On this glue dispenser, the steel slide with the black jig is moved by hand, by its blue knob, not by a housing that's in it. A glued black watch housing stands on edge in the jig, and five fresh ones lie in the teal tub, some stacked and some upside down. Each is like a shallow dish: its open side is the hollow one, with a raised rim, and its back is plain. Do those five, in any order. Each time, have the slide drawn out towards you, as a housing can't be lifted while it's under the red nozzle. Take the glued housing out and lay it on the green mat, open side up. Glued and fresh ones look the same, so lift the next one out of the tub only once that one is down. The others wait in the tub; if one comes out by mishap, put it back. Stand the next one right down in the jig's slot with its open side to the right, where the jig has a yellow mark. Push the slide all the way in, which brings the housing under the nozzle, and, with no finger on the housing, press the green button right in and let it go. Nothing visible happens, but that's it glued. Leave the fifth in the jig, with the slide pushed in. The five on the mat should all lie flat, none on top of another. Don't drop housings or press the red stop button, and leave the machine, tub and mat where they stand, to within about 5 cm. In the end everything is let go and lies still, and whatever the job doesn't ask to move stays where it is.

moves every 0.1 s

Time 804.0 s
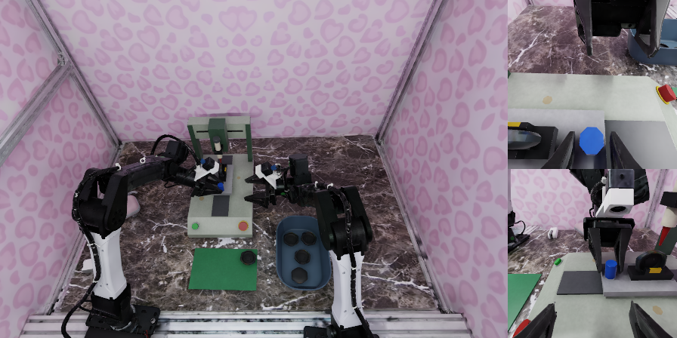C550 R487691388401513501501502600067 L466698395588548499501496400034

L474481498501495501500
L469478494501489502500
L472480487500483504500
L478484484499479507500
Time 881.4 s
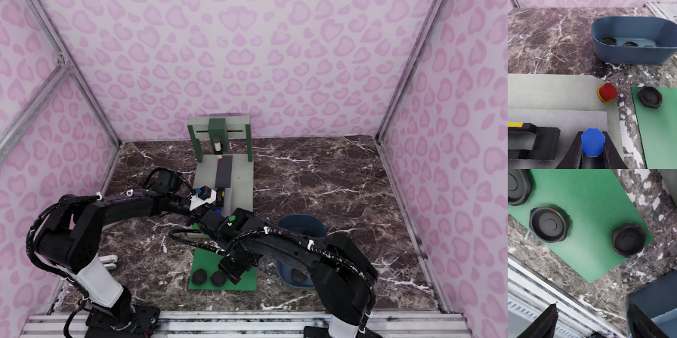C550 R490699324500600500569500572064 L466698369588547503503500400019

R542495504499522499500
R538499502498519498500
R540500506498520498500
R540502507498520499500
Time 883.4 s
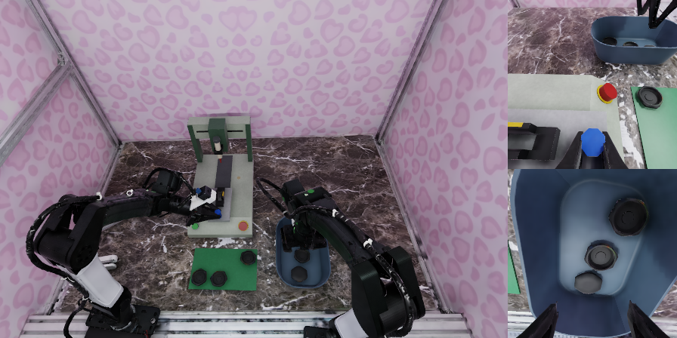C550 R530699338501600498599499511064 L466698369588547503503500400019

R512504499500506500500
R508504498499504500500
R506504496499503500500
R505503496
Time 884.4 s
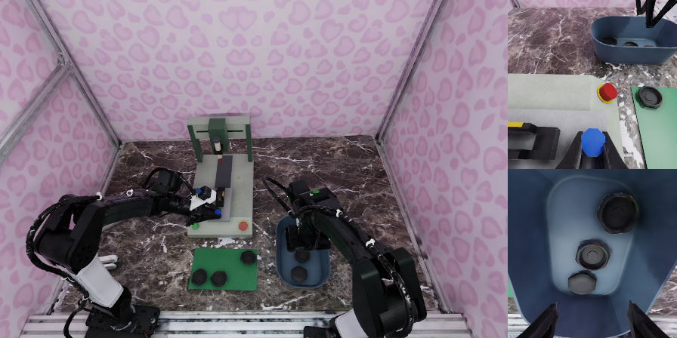C550 R533700338501600497600499507064 L466698369588547503503500400019

hold
hold
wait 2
R500514504500508501500
R501526509500514501500
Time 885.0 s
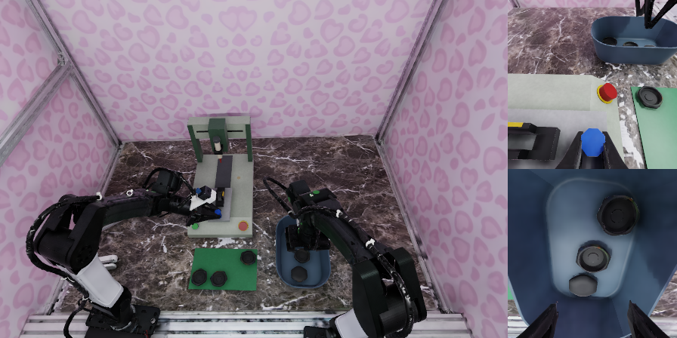C550 R533701338501600498600500503064 L466698369588547503503500400019

R501525508500513500500
R499528510500511500500
R498527510500509500500
R499524508500507500500
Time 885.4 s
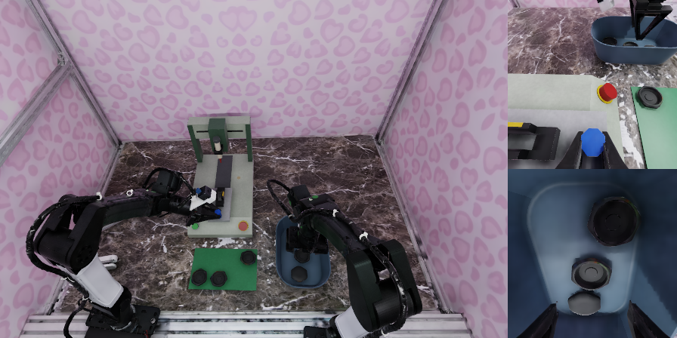C550 R533709340500600498600500492064 L466698369588547503503500400019

R499523506499504500500
R499520505
R499519503
R500518502
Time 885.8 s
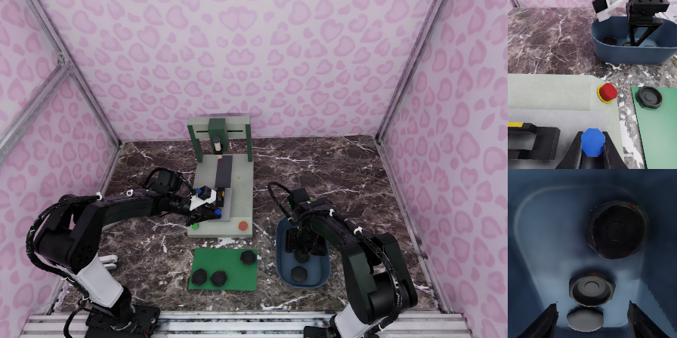C550 R533714340500600498599500490064 L466698369588547503503500400019

R500516502
R500514502
R500514501
R500515500
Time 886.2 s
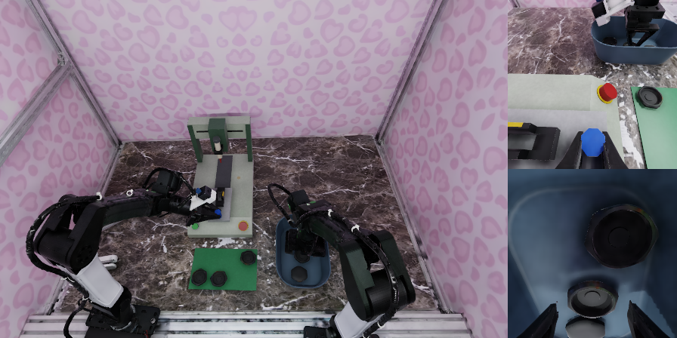C550 R533716341499600499599501489064 L466698369588547503503500400019

R500516499
R500513499
R500509500
R500507500
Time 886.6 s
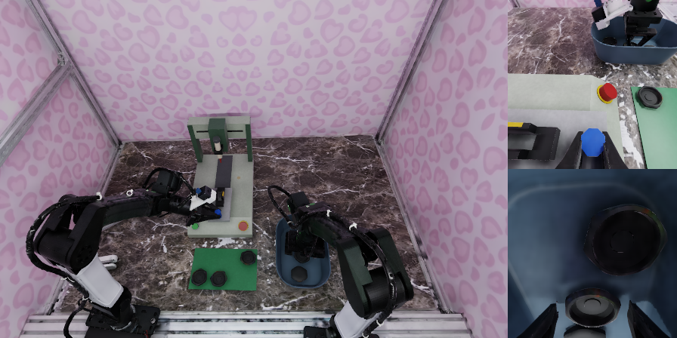C550 R533718341499600499599501489064 L466698369588547503503500400019

R500506499
R500506498
R501506498
R500505498
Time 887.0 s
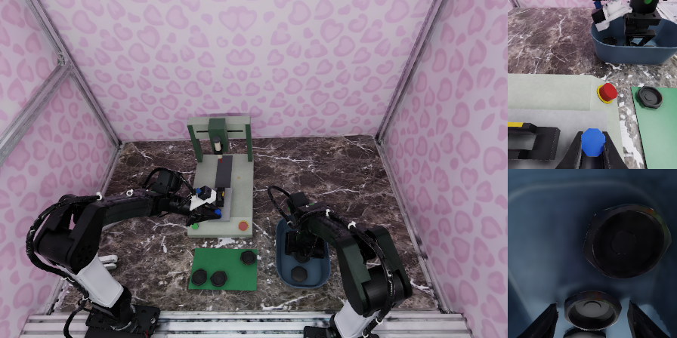C550 R533719341500600498599500489064 L466698369588547503503500400019

R500503499
hold
hold
hold
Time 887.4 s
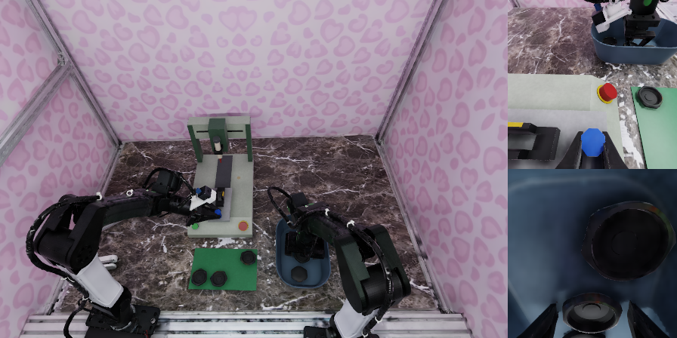C550 R533720341500600497599500489064 L466698369588547503503500400019

R500500501501500500474
R500500501501500500474
R500500500500500500486
R500500499500500499490
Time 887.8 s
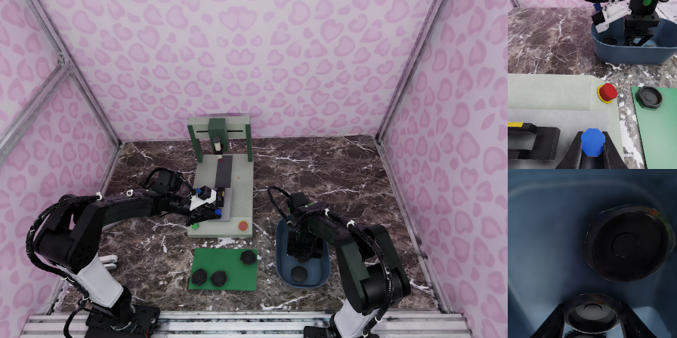C550 R533720341500600498599500489049 L466698369588547503503500400019

R500500499500500499490
R501500499500500499490
R501490499
R501480499
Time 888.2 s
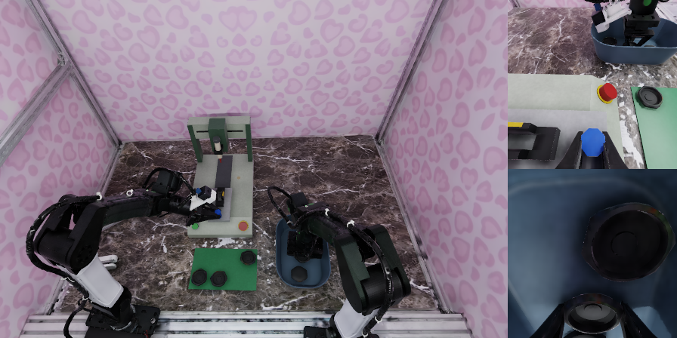C550 R533720340500600497599499489049 L466698369588547503503500400019

R500460500
R499441504
R495430510506496502490
R494430509508492503490
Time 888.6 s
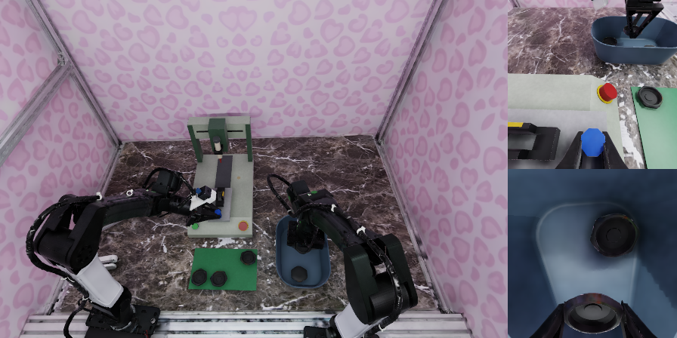C550 R532705344499600501599501489049 L466698369588547503503500400019

R491449508509486503490
R488465510511481504490
R484478514513477504490
R481481521516476506490
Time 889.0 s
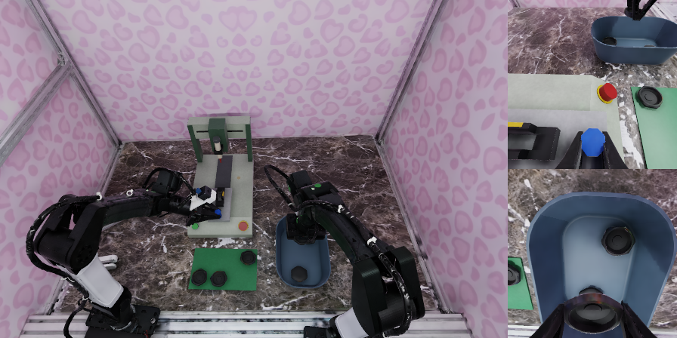C550 R530696347496600508600504504049 L466698369588547503503500400019

R478480527520475507490
R477479531522474508490
R476479532523474508490
R475481530522474508490
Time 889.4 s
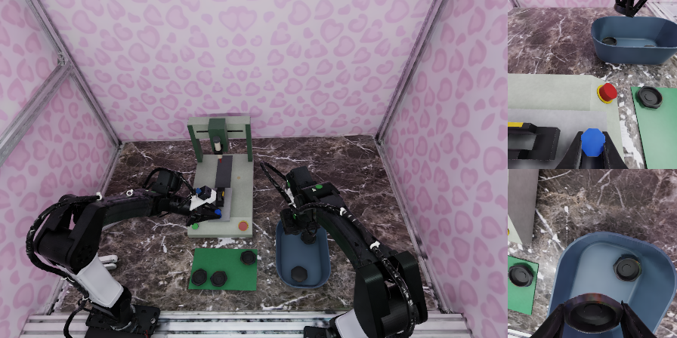C550 R526694354487597522596508526049 L466698369588547503503500400019

R475482530522474508490
R475480530523473509490
R474478531524474510490
R473477530524474511490
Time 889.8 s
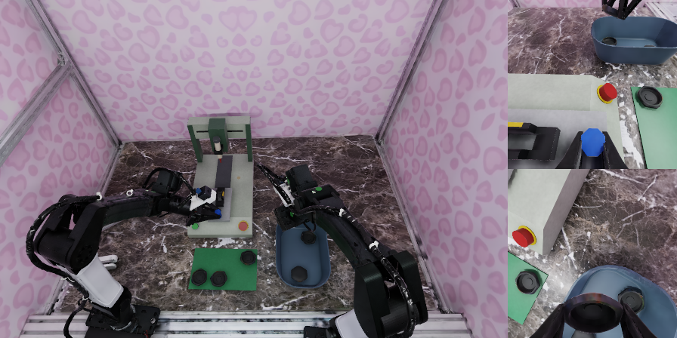C550 R519692361474591531587509548049 L466698369588547503503500400019

R473476530524475513490
R473476530523475514490
R471477529522475515490
R469479527521475516490
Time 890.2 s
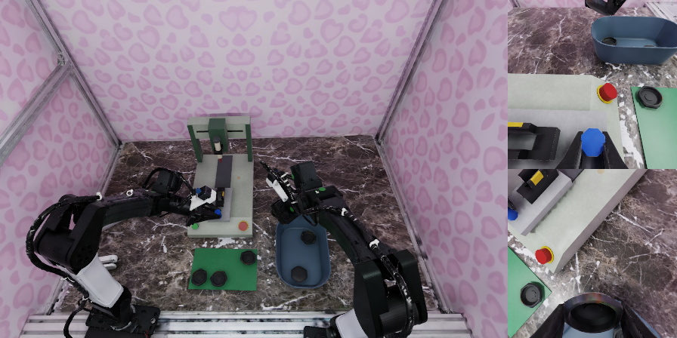C550 R513689368456581538574509566049 L466698369588547503503500400019

R468482525519475518490
R467482522519475519490
R467480520518476521490
R466479519518476522490
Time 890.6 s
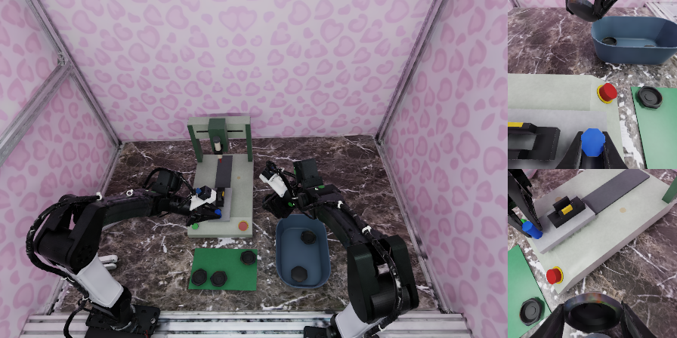C550 R506688374436568536558512580049 L466698369588547503503500400019

R467478517517476523490
R467477517517477523490
R467473516518477524490
R467468517519477525490
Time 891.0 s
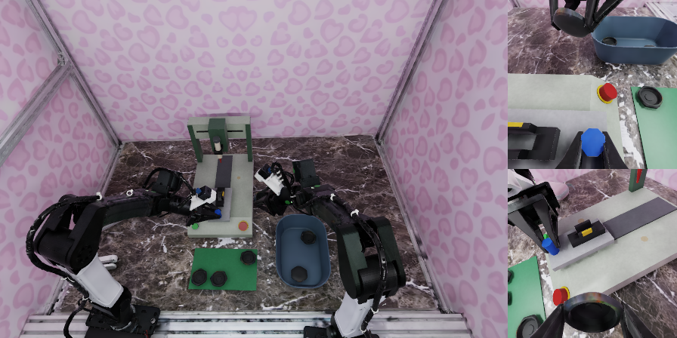C550 R497690378419552526540517590049 L466698369588547503503500400019

R468465518519477525490
R470464518520478525490
R469466516519478525490
R467468513518478526490
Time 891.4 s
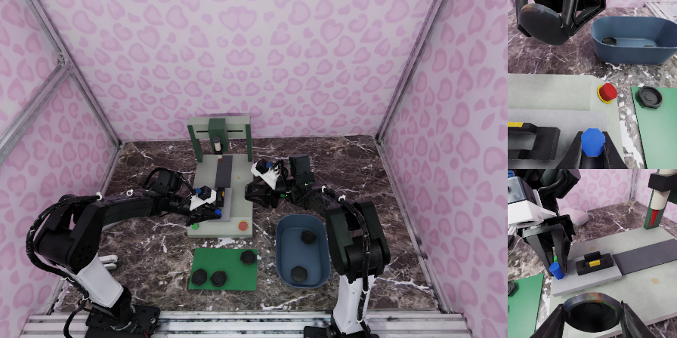C550 R489687384406531516521514597049 L466698369588547503503500400019

R460472512516480524490
R456475509515483521490
R461475504513486516490
R466476502512490513490
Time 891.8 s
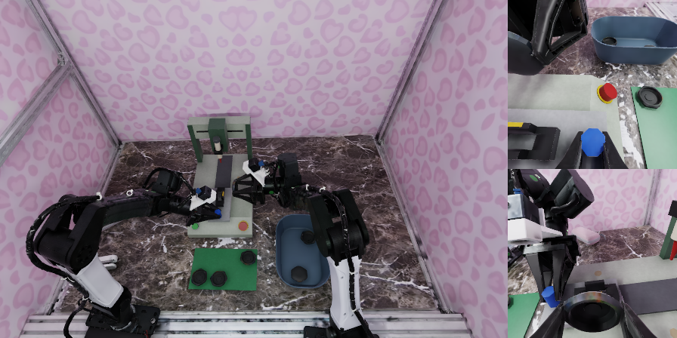C550 R477687387401514505506511599049 L466698369588547503503500400019

R473477503511494510490
R476482503509496507490
R477487502507497505490
R482489503506498504490
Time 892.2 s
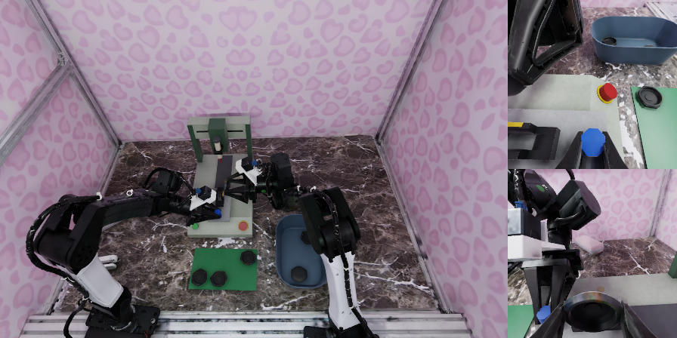C550 R471685387400508501502507600049 L466698369588547503503500400019

R485491504506500504490
R487493505506500503490
R487495505506500503490
R487495505505500502490
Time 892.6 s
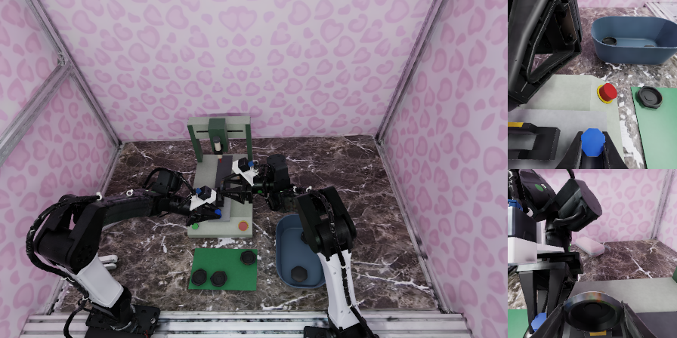C550 R468686387400507501501507600049 L466698369588547503503500400019

R487495505505500502490
R488494504505501502490
R490493504506501502490
R492492504506500502490
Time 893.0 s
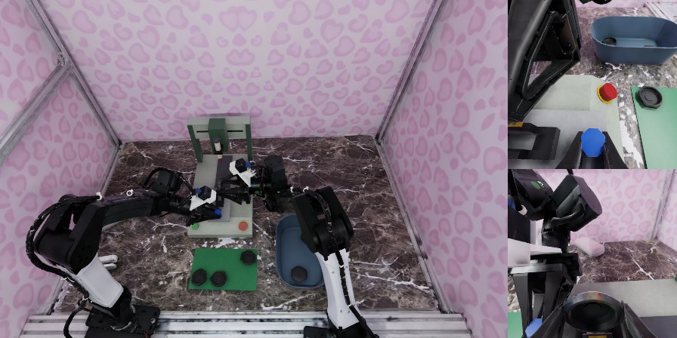C550 R466686387400507501501507600049 L466698369588547503503500400019

R494492504505500502490
R495493504505500502490
R495492504505500502490
R495492504505500502490
R495493503505500502490
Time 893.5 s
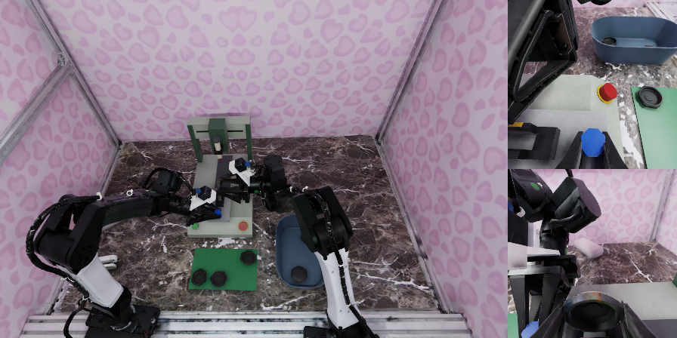C550 R466685388400506501502504600049 L466698369588547503503500400019

R496495501503500501490
R498498500
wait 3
R500506500
R500512500
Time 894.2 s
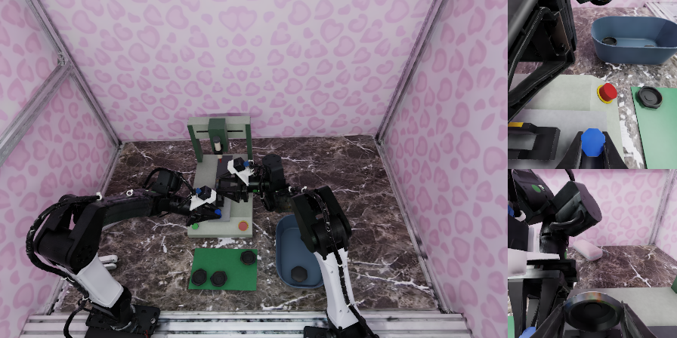C550 R465685388400505501501502600049 L466698369588547503503500400019

R500517500
R500520500
R501514499
R501511498
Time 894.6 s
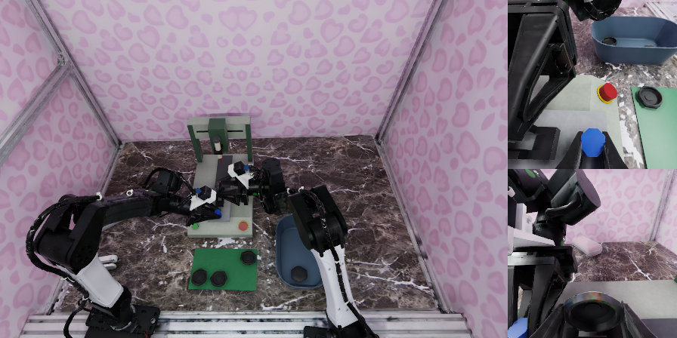C550 R464690388400505501502503600049 L466698369588547503503500400019

R501510498
R501512498
R501512498
R502512497
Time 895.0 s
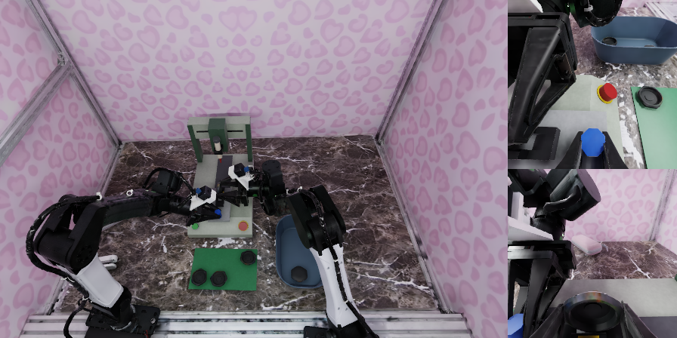C550 R464692389400505501502502600049 L466698369588547503503500400019

R502511497
R502512497
R502514497
R502512497
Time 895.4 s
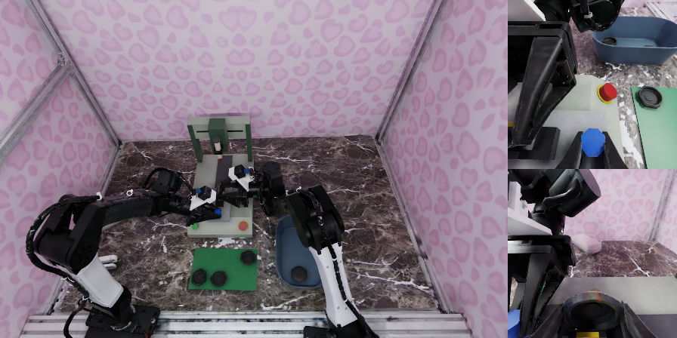C550 R464694389400505502502501600049 L466698369588547503503500400019

R502509496
R502506496
R502506496
R502506496
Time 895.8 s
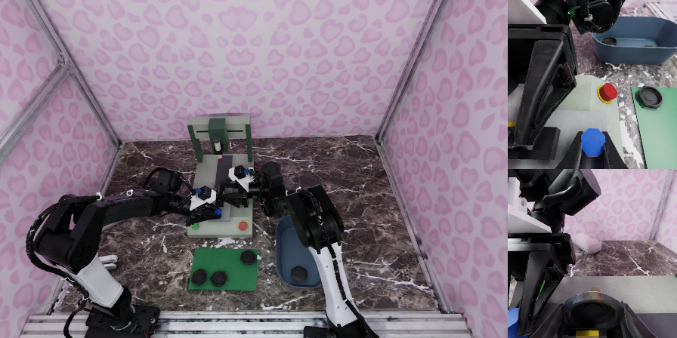C550 R464694389400504502502501600049 L466698369588547503503500400019

R502507496
R502506497
R501504498
R501503499
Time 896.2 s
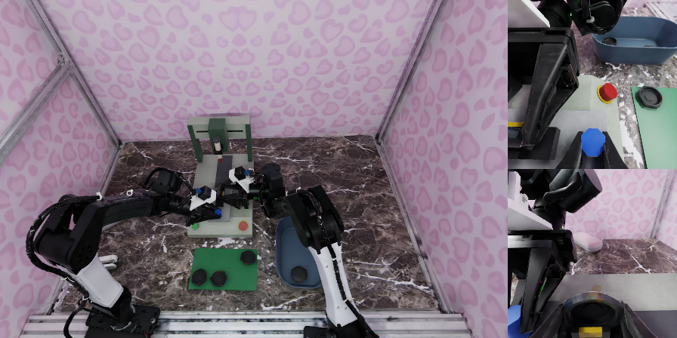C550 R465695388400505501502502600049 L466698369588547503503500400019

R501503499
R501502499
hold
hold
hold
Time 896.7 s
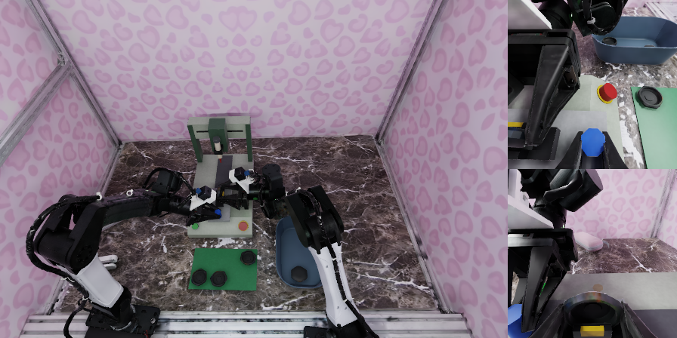C550 R465695388400505501501502600049 L466698369588547503503500400019

R501499500500500500519 L500500499
R501498500500500500519 L500500500
R510496500500500500514
R520493500
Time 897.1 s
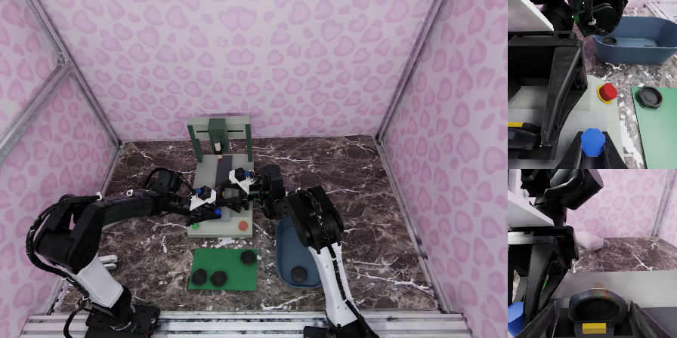C550 R465696387400505501501503600067 L466698369588547503503500400019

R533490500500499499500
R543484501501499497500
R536481499502499497500
R535475497504497497500 L500500511
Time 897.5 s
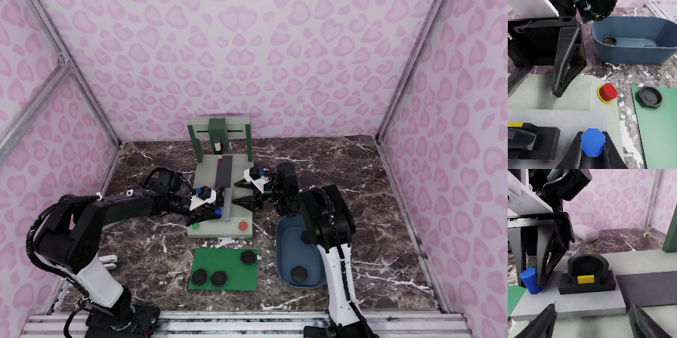C550 R478698389401509504505507600067 L466698369588547503503500400019

R535475494505496496500 L500499521
R531479492504495496500 L500499526
R521481494503496498500 L501500535
R509481496504496500500 L501499541
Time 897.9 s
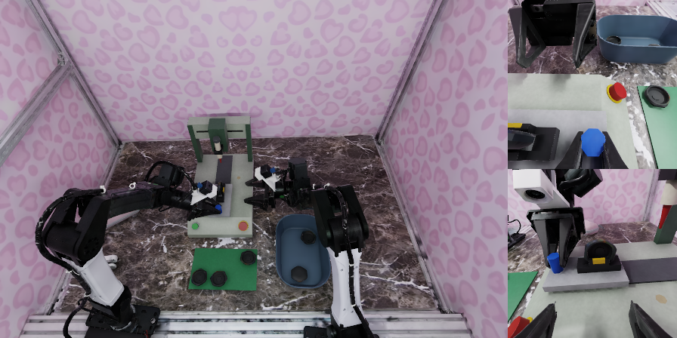C550 R487697388401514504505507600067 L466698375588548501502499400019

R501480496504496501500 L501499544
R498478497505496502500 L501499541
R498475499506496502500 L500499534
R498474499506497503500 L500500530
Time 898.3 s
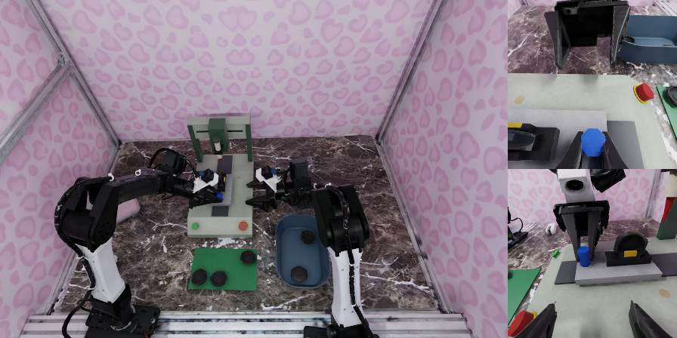C550 R488697388401515502503507600067 L466698385588548501502499400019

R498476500506497503500 L500499527
R498483499504498502500 L500499525
R499492500 L500499522
L500499520
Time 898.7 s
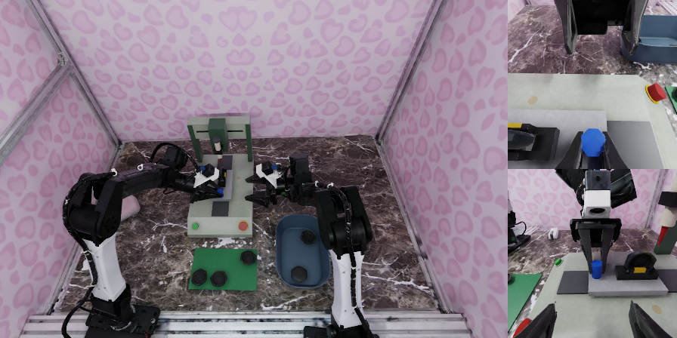C550 R488691388401513501501502600067 L466698390588548501502499400019

R499502499 L500499520
R499502499 L500499520
R499502499 L500499521
R499502500 L500499518
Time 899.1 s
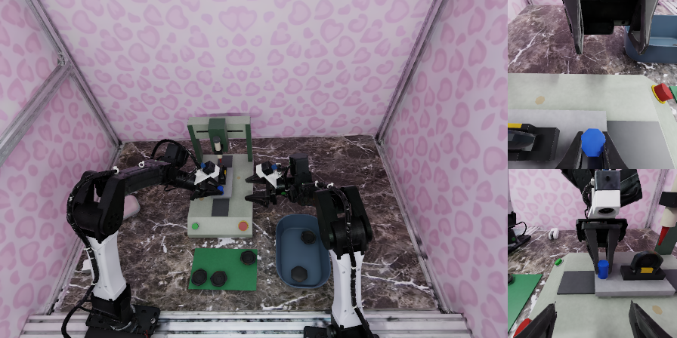C550 R488691388401513501501502600067 L466698393587548501502499400019

R500502500 L500499515
R500502500 L500499513
R500502500 L500499512
R500502500 L501499510
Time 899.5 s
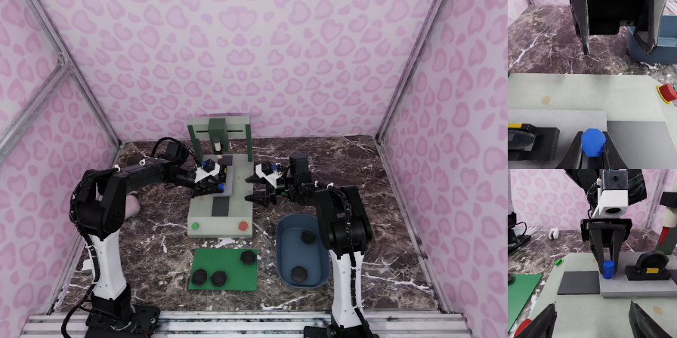C550 R487691388401513500501502600067 L466698395588548501502499400019

R500502500 L501500506
R500502500 L501500503
R500502500
R500502500
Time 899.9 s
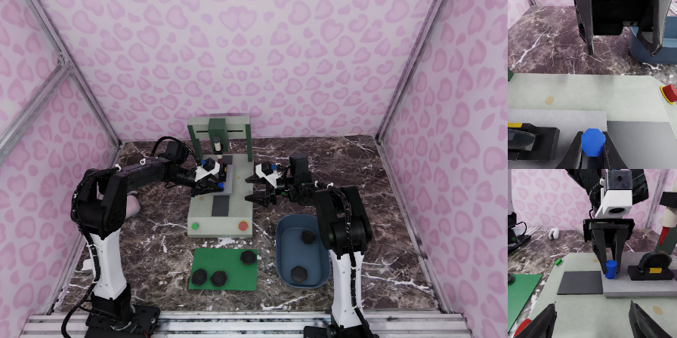C550 R487691388401513500501502600067 L466698396588548502502499400019

R500502500
hold
R500502500
hold
hold
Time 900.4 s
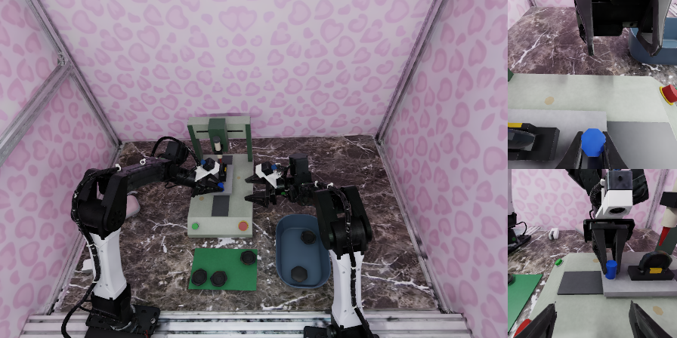C550 R487691388401513500501502600067 L466698396588547501502499400019

hold
hold
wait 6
L500500500501500500517
L500500500501500500517
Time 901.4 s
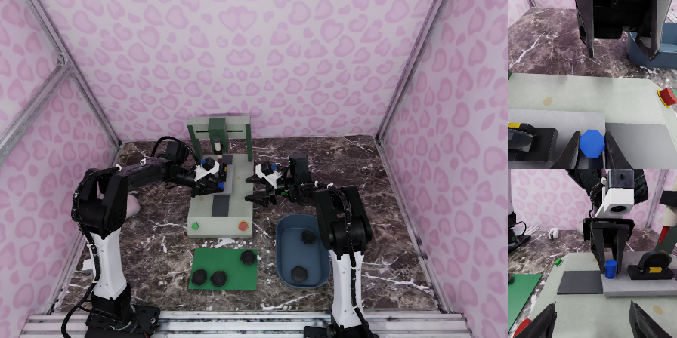C550 R487691388401513501501503600067 L467698395589545500503494400029

L490493502504501501511
L480487504507501503500
L474483499505496505500
L470479497505490507500
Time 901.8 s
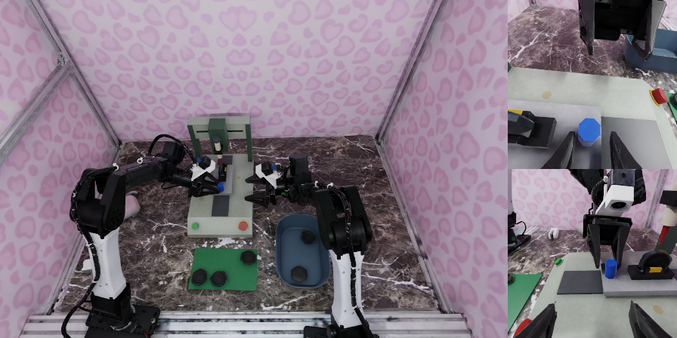C550 R487691388401513501501503600067 L463697394590544500505489401035

L473479490505484509500
L478483487504480511500
L480489492504476513500
L481493498504474514500
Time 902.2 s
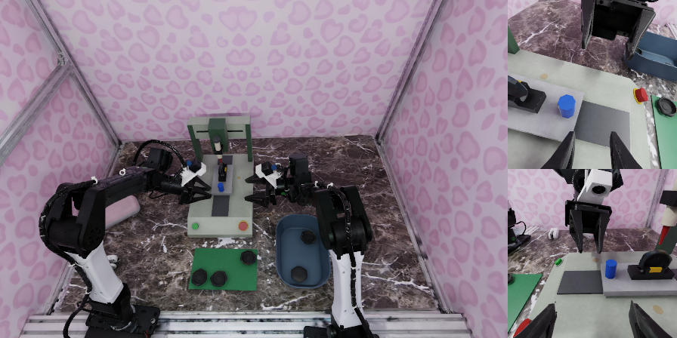C550 R487691388401513501501503600067 L457693386586549511523482404035

L480496500504472515500
L481496500504472515500
L482496499504471515500
L481497500504470516500
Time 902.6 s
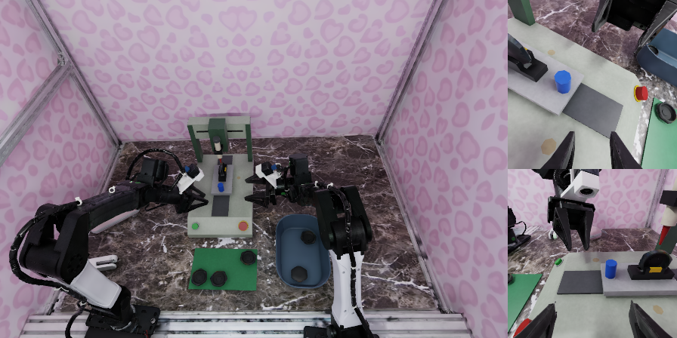C550 R487691388401513501501503600067 L454693380576559526546478414035

L481499500503470516500
L479500500503469516500
L478501499503469515500
L478502498503468516500
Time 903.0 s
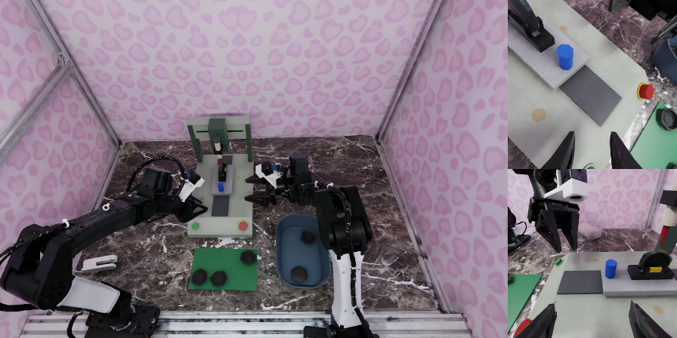C550 R487691388401513501501503600067 L453695373562569537567478429035

L478501497503468516500
L477502496502468516500
L473503495502467516500
L471504493501467516500
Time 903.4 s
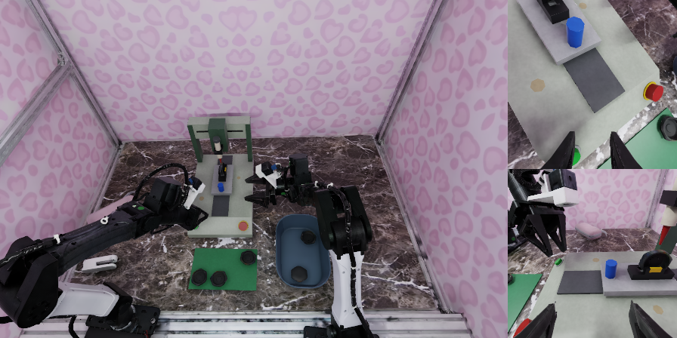C550 R487691388401513501501503600067 L453696368546577545583481448035

L471504492501467517500
L470503492501467517500
L470505494502468516500
L471503499504471515500
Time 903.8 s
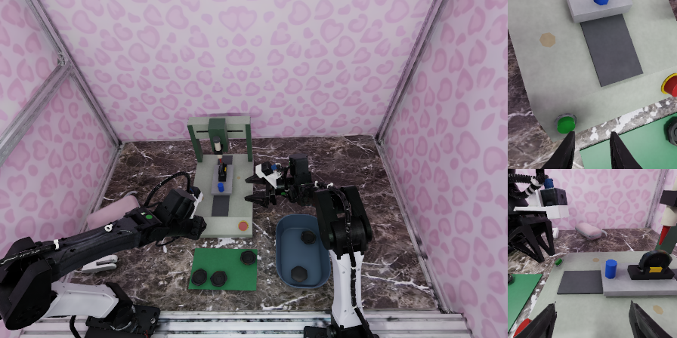C550 R487691388401513501501503600067 L450701360526585546595486472035

L474501505506476514500
L478500511508483512500
L482496515510489510500
L485494518511493508500
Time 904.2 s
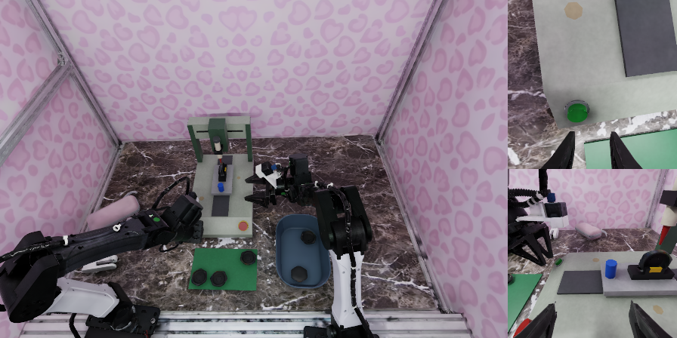C550 R487691388401513501501503600067 L448705358514588545599491487035

L487495517511496508500
L488496517511497507500
L488498517511498508500
L487497516511498508500
